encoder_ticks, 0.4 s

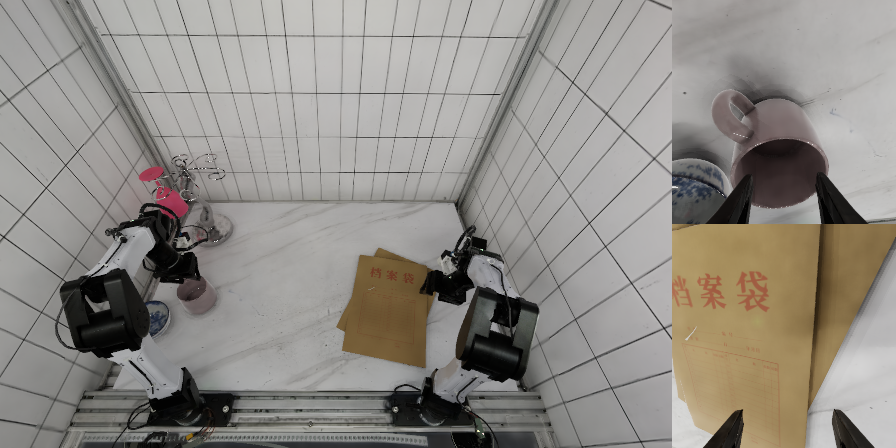R joints -21 92 61 -55 -22 -8, 288 -350 81, 18 31 -93, -18 -92 -34, 60. L joints 16 101 81 -68 7 9, 322 377 113, 5 -11 -99, 12 -99 12, 47. Camera -126 -59 899, 64 0 -77, 0 -100 0
1807,3100,2737,1428,1803,1956,60,2229,3201,2965,1280,2127,2147,47

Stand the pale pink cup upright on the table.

1807,3100,2737,1428,1803,1956,60,2145,3138,2841,1376,2121,2045,46
